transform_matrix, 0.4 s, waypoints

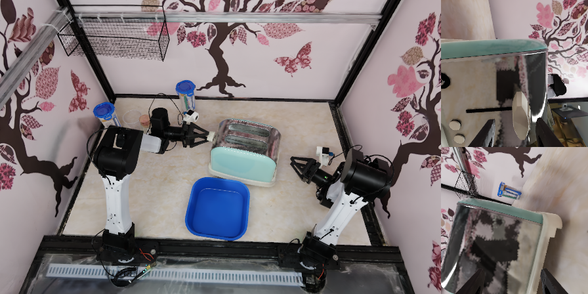R 326 -286 87, 63 78 -6, 19 -23 -96, 58. L 401 57 141, -6 -100 -4, -10 -3 99, 42. Camera -170 -23 890, 57 2 -82, 3 -100 -1
right matrix: 0.757 0.185 0.626 0.326 -0.587 -0.226 0.777 -0.286 0.286 -0.956 -0.062 0.087; gripper: 0.058
left matrix: 0.994 -0.099 -0.056 0.401 -0.059 -0.032 -0.998 0.057 0.097 0.995 -0.038 0.141; gripper: 0.042

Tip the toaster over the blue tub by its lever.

right matrix: 0.779 0.222 0.586 0.329 -0.541 -0.234 0.808 -0.279 0.317 -0.946 -0.062 0.083
left matrix: 0.992 -0.037 -0.125 0.398 -0.125 -0.019 -0.992 0.042 0.034 0.999 -0.023 0.147; gripper: 0.000
